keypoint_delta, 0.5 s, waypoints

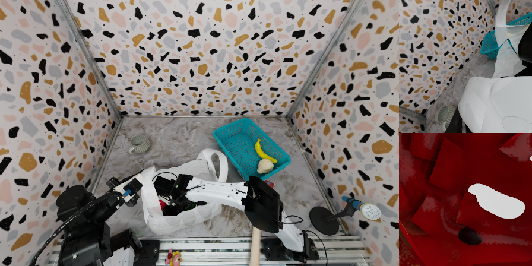R -96 752 177, -22 96 -16, 58 26 77, 69. L -180 493 237, 52 17 84, 64 57 -52, 6. Camera 794, 1 77 64, 100 -1 0

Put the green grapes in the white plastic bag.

R514451509511504496476495528 L500500500499495502508501495
